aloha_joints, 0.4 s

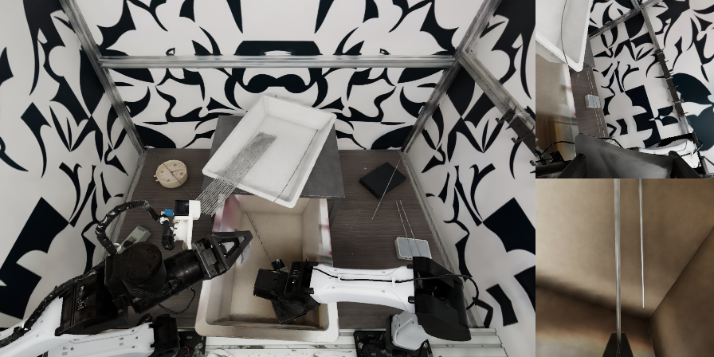R joints 75 95 64 -58 1 54, 79 -27 72, 2 1 -100, 35 -94 0, 2. L joints -72 38 63 -33 -16 -66, 126 94 409, 57 -80 -17, -26 -38 89, 61. Camera -106 48 903, 61 -1 -79, 0 -100 1
[-1.250, 0.663, 1.098, -0.584, -0.285, -1.152, 0.67, 1.309, 1.666, 1.113, -1.009, 0.017, 0.938, 0.02]

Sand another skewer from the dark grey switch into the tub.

[-1.250, 0.663, 1.098, -0.584, -0.285, -1.152, 0.63, 1.309, 1.661, 1.107, -1.008, 0.017, 0.931, 0.23]
